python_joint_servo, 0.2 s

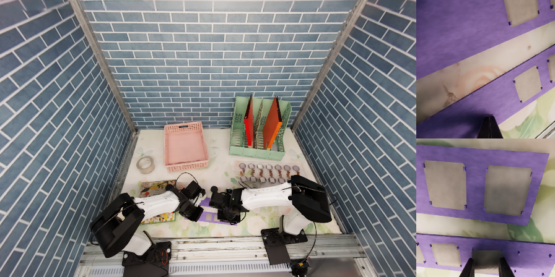R joints 67 92 47 -38 -1 80, 102 -53 17, 3 10 -99, -21 -97 -11, 23. L joints -50 85 35 -28 18 -17, 124 82 15, -10 -34 -93, -56 -76 34, 0. Camera -139 68 891, 66 -8 -75, -11 -99 1
right.servo_j([1.177, 1.603, 0.819, -0.663, -0.014, 1.390])
right.gripper.move(0.023)
left.servo_j([-0.864, 1.478, 0.618, -0.497, 0.306, -0.288])
left.gripper.move(0.000)

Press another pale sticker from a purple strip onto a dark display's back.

right.servo_j([1.190, 1.654, 0.990, -0.890, -0.001, 1.401])
right.gripper.move(0.018)
left.servo_j([-0.867, 1.488, 0.605, -0.482, 0.280, -0.286])
